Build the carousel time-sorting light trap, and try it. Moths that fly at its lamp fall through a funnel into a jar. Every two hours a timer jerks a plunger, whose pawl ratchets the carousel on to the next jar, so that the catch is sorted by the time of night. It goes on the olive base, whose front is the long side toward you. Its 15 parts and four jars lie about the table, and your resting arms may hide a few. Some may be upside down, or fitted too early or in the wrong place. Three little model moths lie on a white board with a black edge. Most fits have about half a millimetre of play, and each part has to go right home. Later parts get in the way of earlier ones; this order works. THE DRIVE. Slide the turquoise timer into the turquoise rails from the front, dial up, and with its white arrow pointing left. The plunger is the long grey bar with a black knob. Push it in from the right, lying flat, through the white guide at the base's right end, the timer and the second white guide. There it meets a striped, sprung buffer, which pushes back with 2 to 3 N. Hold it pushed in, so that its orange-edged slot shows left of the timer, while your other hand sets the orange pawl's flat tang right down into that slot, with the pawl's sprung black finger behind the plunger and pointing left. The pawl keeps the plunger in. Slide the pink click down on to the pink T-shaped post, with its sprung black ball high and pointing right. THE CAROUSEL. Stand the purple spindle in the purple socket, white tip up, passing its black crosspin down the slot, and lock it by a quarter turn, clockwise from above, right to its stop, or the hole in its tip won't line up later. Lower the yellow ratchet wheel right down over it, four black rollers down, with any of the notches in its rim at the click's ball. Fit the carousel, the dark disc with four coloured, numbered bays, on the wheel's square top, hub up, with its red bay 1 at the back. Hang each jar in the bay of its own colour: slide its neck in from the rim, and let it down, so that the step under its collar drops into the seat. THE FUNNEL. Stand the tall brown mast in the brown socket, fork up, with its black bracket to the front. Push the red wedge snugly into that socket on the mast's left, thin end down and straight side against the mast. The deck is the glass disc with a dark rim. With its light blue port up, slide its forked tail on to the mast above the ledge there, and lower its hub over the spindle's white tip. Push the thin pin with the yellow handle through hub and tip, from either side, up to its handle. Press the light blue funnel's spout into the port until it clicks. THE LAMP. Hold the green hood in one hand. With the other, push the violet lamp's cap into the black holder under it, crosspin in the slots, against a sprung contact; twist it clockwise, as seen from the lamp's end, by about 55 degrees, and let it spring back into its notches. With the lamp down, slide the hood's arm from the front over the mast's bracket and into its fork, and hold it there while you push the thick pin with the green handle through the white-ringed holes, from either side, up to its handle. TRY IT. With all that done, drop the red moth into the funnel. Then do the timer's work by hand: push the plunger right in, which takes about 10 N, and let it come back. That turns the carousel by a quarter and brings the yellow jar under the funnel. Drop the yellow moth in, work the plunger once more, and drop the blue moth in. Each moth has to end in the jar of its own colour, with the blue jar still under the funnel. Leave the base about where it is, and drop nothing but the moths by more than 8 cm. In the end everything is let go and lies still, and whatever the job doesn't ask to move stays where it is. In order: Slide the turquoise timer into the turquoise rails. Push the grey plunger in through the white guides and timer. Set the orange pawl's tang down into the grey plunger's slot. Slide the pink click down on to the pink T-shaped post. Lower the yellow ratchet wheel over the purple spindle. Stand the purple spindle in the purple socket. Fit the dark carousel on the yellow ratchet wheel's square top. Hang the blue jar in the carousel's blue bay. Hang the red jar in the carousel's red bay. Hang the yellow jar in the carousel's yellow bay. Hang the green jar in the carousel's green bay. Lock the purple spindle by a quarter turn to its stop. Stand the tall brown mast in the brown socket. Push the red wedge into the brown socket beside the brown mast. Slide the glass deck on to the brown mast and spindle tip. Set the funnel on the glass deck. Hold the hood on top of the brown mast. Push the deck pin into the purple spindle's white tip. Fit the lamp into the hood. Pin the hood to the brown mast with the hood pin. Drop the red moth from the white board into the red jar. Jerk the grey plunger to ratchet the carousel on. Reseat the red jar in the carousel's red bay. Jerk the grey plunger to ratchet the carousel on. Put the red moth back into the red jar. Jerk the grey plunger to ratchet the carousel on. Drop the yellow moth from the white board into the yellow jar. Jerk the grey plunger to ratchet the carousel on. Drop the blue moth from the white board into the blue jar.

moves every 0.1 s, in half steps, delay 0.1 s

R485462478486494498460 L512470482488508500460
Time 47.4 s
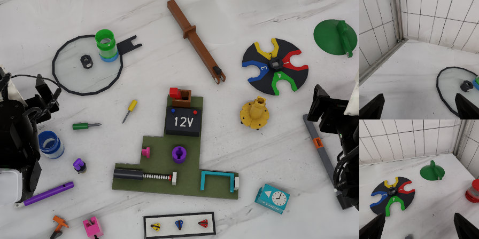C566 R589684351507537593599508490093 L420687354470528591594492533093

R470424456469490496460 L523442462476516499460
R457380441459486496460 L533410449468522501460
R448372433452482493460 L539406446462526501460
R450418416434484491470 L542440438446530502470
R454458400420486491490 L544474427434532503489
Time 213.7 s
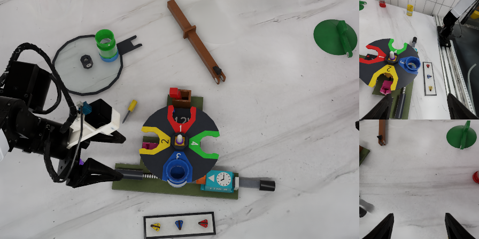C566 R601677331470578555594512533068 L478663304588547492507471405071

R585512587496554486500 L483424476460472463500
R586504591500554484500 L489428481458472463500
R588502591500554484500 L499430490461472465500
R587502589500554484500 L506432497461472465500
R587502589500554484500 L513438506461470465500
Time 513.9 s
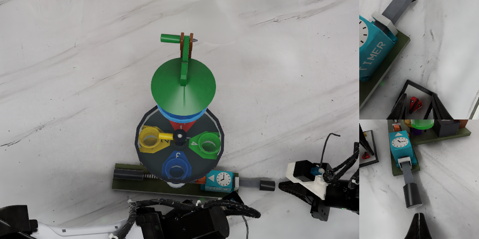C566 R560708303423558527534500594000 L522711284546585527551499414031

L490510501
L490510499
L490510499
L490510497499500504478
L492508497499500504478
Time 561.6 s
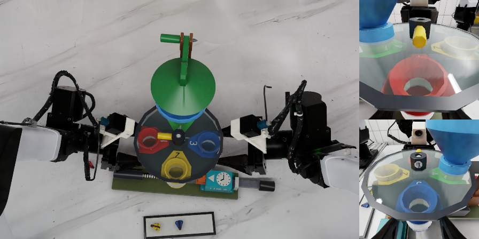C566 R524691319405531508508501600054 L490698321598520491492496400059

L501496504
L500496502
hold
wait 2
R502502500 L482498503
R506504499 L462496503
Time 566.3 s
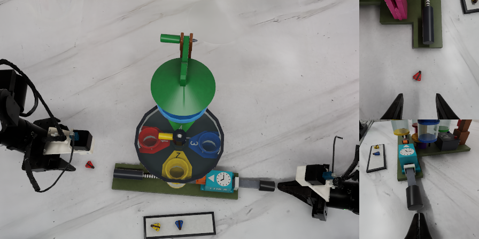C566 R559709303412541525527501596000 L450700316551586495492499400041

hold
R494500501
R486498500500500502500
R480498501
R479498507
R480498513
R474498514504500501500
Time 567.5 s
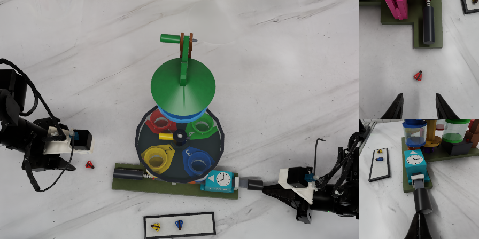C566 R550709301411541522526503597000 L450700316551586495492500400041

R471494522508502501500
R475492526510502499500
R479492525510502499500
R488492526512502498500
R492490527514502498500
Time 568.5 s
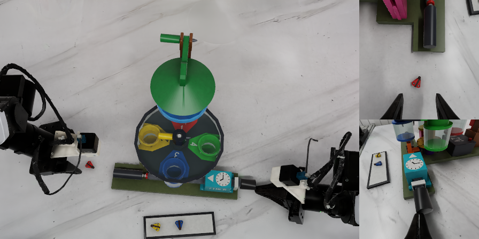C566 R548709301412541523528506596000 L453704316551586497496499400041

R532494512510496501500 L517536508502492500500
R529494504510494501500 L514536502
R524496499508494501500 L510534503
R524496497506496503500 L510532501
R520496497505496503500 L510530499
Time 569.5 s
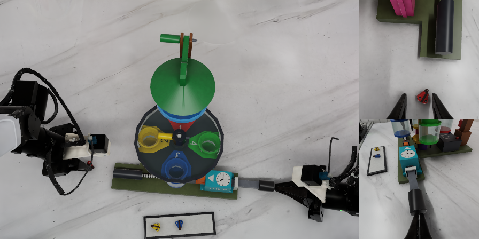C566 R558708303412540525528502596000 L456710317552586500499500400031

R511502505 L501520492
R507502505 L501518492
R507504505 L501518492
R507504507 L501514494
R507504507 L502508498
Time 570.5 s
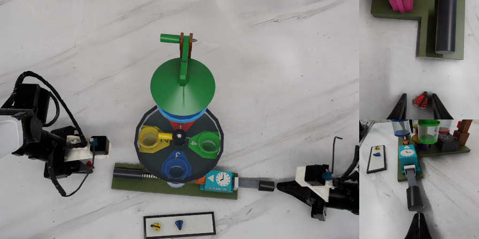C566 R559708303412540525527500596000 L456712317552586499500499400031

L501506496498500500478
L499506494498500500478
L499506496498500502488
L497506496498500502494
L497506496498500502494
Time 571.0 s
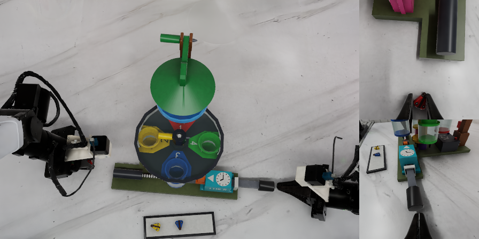C566 R559709303412540525527500596000 L456712317552585500500499400015

L497506496498500502494
L497506496
L497506496
L497506494
L497506494
L497506494
L497506494
L497506496
L497506494
L499466496500500500490
L502428498
L517402504504494485504
L532380516510488472500
L547386518512484458490
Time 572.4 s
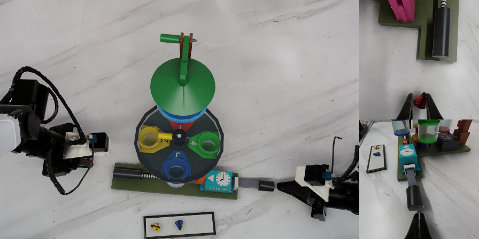C566 R559709303412541525527500596000 L458704318554584503502502400015

L557396514509482448490
L561402518510482442504
L563402519512482440500
L564400521514482439490
L562396528518482439490
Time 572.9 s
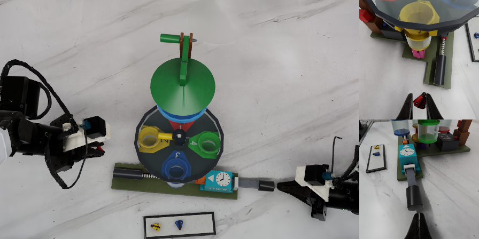C566 R559709303412541525527500596000 L467692319574566513515502401015

L563392530520482439504
L561390532522482438500
L559386534522482438490
L558380536524482438490
L556374539526482438504
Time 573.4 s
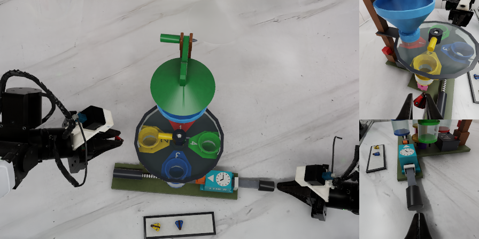C566 R559709303412541525527500596000 L478682322588540527530500404015

L554368539530482439500
L552360539532480439490
L548360542534478439490
L527384537528480454504
L506406529524484468500
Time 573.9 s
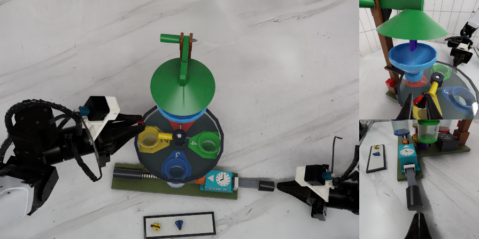C566 R559709303412541525527500596000 L490670325592510537538494407015

L493420521524488481490
L492440515520492487490
L493452511517494492504
L493458509515496494500
L493466507514496496490
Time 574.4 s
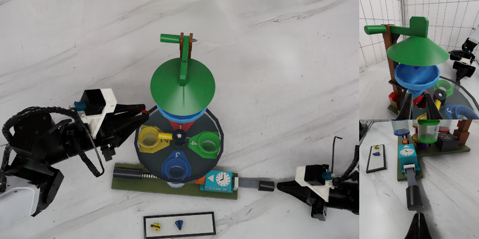C566 R559709303412541525527500596000 L490664327591502540540496409015

L495472507512498496490
L495476505510498499504
L497486505
L499490504502500500490
L501496504
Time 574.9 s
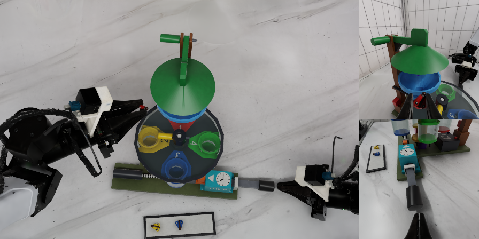C566 R559709303412541525527500596000 L489660327591498541541500409015

L500502502500500500504
L502506500
L502506500498500502490
L502506500
L500506500498500500504
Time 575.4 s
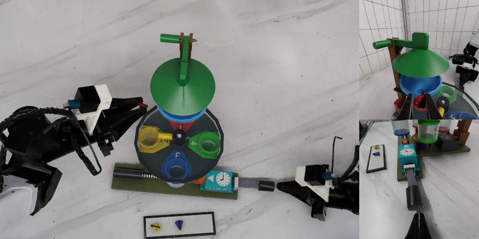C566 R559709303412541525527500596000 L489660328591498541541501409015

L500506500
L502506500498500500490
L502506500
L500506500498500500504
L500506498
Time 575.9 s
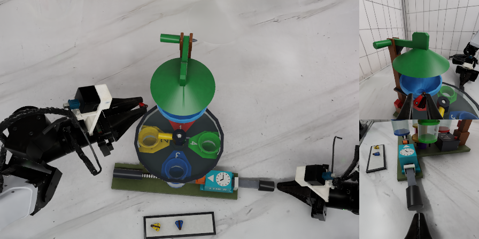C566 R559709303412541525527500596000 L489660328591498542542501409015

L502506498498500500490
L502506498
L502506498498500500504
L500506498
L500506498498500500490
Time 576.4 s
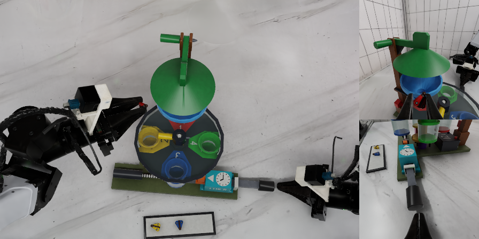C566 R559709303412541525527500596000 L489660328591498542542501409015

L500504498
L500504498498502500504
hold
L502502498500502500490
hold
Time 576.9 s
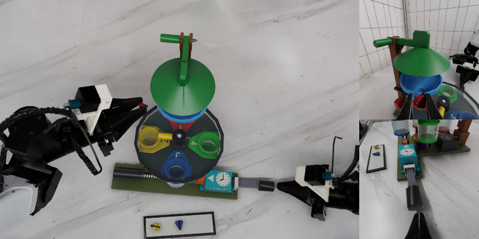C566 R559709303412541525527500596000 L489660328591498542542500409015

L500500498500500500504
hold
hold
L500498500502500500490
hold
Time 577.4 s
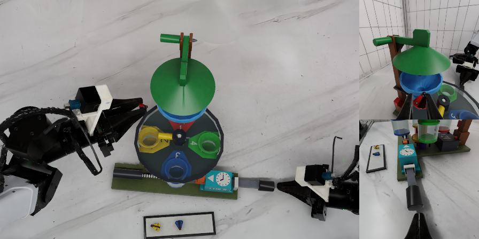C566 R559709303412541525527500596000 L489661328591498542542500409015

L506498501500500500504
L511498505
L513498506
L516498510500500500490
L516496514
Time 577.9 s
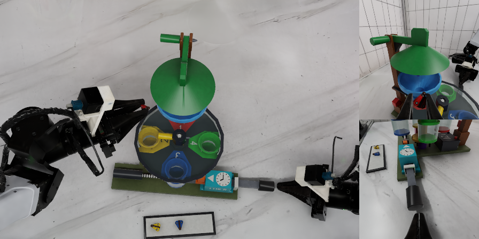C566 R559709303412541525527500596000 L491662328591499541541499409015

L514492514504498499504
L514486516
L517482518506498499500
L515480518506498497490
L517482518506498497490
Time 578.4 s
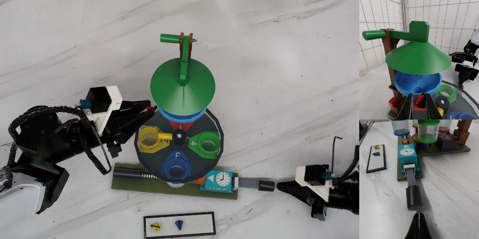C566 R559709303412541525527500596000 L493663329591500541541498409015

L517486518506498499504
L516484516506498499500
L517480518508498497500
L517482518506498497490
L515486518506498497490
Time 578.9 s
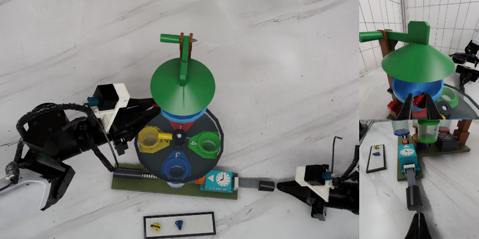C566 R559709303412541525527500596000 L496664330591501541541498409015

L517484518506498497504
L517484518506498499500
L516488516
L512492514502498500490
L508496513
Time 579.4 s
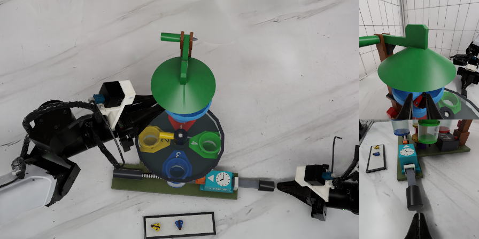C566 R559709303412541525527500596000 L498662331591499541541499409015

L508496513500498500504
L508496513
L508496513
L500500500500500500490
hold
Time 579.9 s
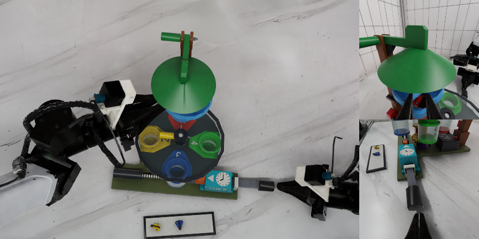C566 R559709303412541525527500596000 L498662331591498541541500409015

L500500500500500500504
hold
L498500498
L494498497500500500490
L489496495
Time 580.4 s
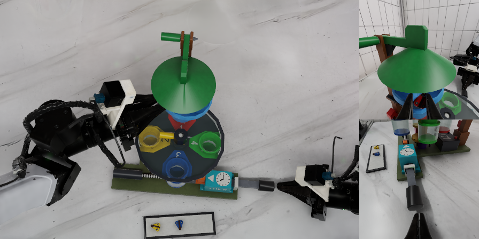C566 R559709303412541525527500596000 L498662331591498541541500409015

L487492492500500500504
L487490492
L487488492
L487490494500500500490
L489494493
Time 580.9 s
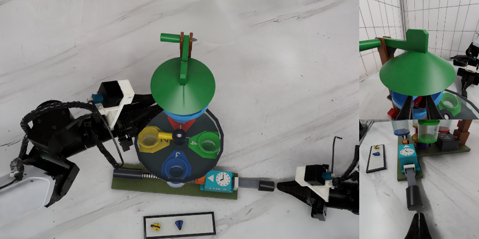C566 R559709303412541525527500596000 L497661330591498541541500409015

L491496495498502500504
L491498495
L491498495
L493496495500500500490
L497498494
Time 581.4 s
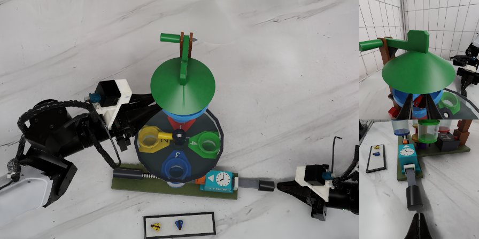C566 R559709303412541525527500596000 L496660330591498541541500409015

L499500496500500500504
hold
hold
L500502502500500500490
L506502501
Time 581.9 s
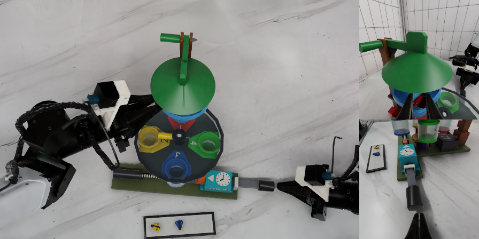C566 R559709303412541525527500596000 L496660330591498541541500409015

L512502502500500500504
L512502502
L515504506
L521504505500500500490
L517504508
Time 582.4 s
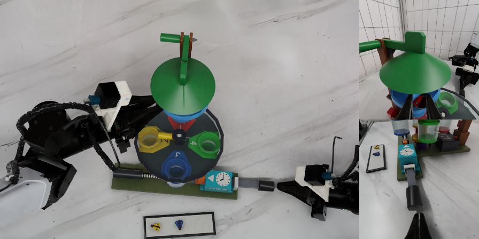C566 R559709303412541525527500596000 L497661329592499540540499408015

L519500509500498500504
L520496513
L520496511
L514498514502498500490
L508498513
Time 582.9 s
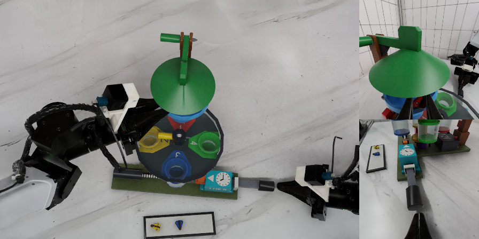C566 R559709303412541525527500596000 L499662329592500539539499408015

L508498513504498499504
L508500513
L508502511
L506504511502498500490
L505502509
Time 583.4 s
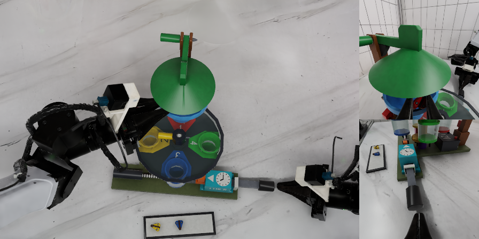C566 R559709303412541525527500596000 L500663329592500539539498408015

L503500508504498499504
L505500505
L503502506
L503504504504498497490
L503506504504498497504
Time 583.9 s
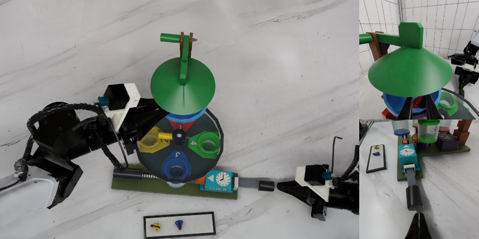C566 R559709303412541525527500596000 L500663329592500539539499408015

L502506502
L502508502
L500508502502498500490
L500510502
L503510504500498500504
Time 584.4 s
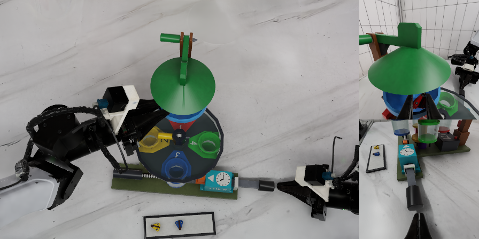C566 R559709303412541525527500596000 L499663329592498539539500408015

L503510504
L503510506
L503510506
L503508506500498500490
L503510506498498500504
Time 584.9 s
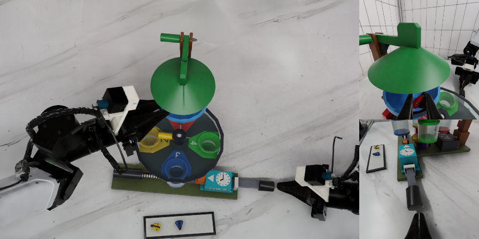C566 R559709303412541525527500596000 L499663329592498539540500408015

L503510504
L501510504
L500508502496498503490
L500510502
L500508502496500503504
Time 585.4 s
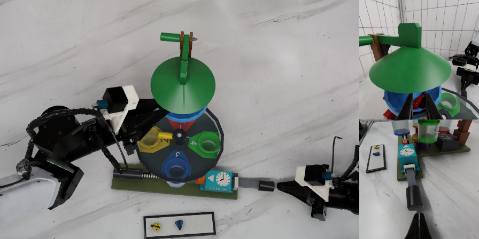C566 R559709303412541525527500596000 L499663329591497541541501409015

L500508500
L500508500
L500508500
L500500500500500500500
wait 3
L498496500
L498494500
L500490502
L503486504
L505484505
L505482509
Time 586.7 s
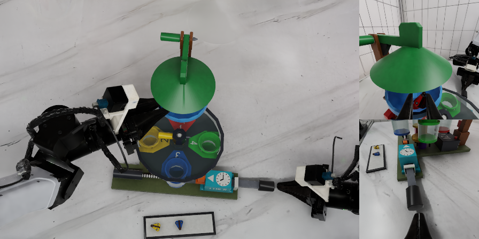C566 R559709303412541525527500596000 L500663330591498541541500409015

L505484507
L503484506
L500484502
L500484502
L500484502
L500484502
L500486502
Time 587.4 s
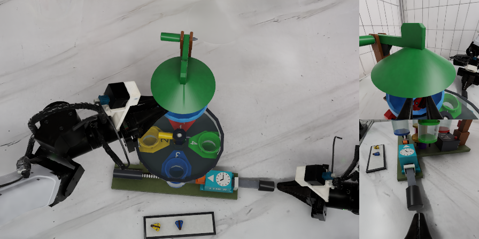C566 R559709303412541525527500596000 L500663331591499541541499409015

L500486502
L500486500
L500486500
L500486500
L500486500
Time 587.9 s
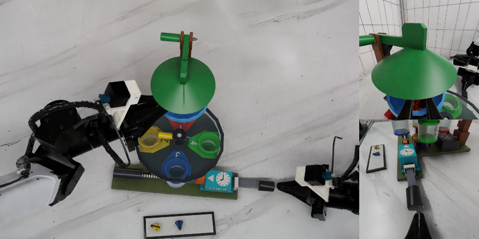C566 R559709303412541525527500596000 L500663331591499541541499409015

L500486500
L500488500
L500488500
L500488500
L500488498
L502490498
L502492498
L500496500
hold
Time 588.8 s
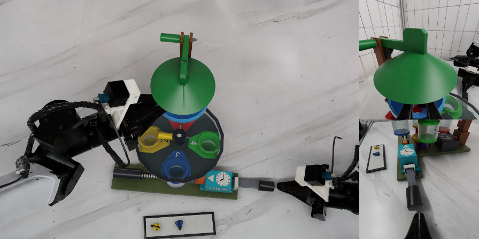C566 R559709303412541525527500596000 L500661331591498541541500409015

hold
hold
hold
hold
hold
L500504500498500500514
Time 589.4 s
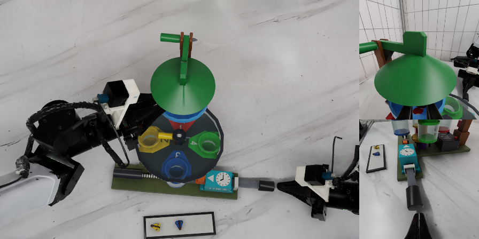C566 R559709303412541525527500596000 L500661331591497541541501409015

L500504500498500500510
L500504500498500500506
hold
hold
hold
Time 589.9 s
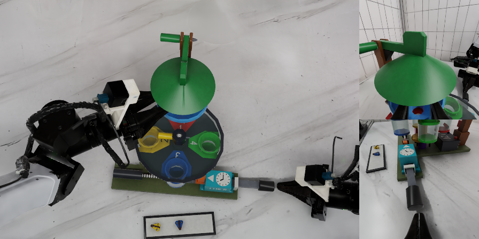C566 R559709303412541525527500596000 L500661331591497541541501409025

hold
hold
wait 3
R494500499 L474502488
R486498498 L448502475
R477498497498500502500 L431502455497500506515
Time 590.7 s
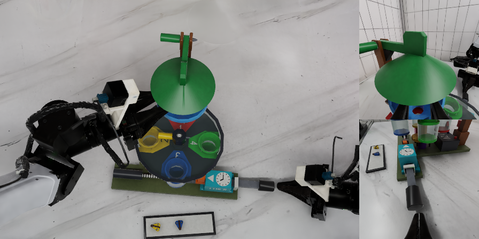C566 R559709303412541525528501596000 L497661330591497542542501409025

R473496498 L427500440497502510515
R472494504 L439506426492506517509
R471492506 L446524421487508524500
R467492507 L456546417478510531500
R465492507503500506500 L459566413473510538500
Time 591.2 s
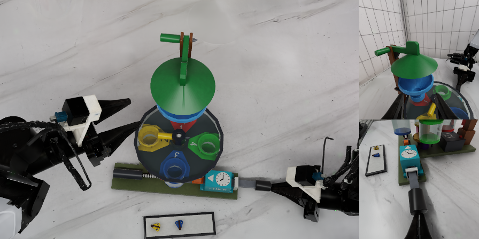C566 R554709303413542525528501596000 L484654319590501543542507410039

R463490507503498506500 L471588411466510545500
R465490509503500506500 L479596410463510550500
R465488511505500505500 L492600414463510554500
R465486511506500503500 L498604417465508555500
R469486512506500503500 L505608421468506557500
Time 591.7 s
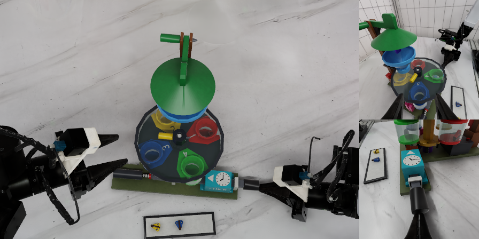C566 R548710302412542522526504596000 L481664304589530536536504407039

R473486512506500503500 L502606427470504559500
R483486510507500505500 L499598434474500560500
R489486510509500505500 L498590440478500560500
R505486507510500503500 L494586444480498557500
R521486507510498503500 L493584449480494557500
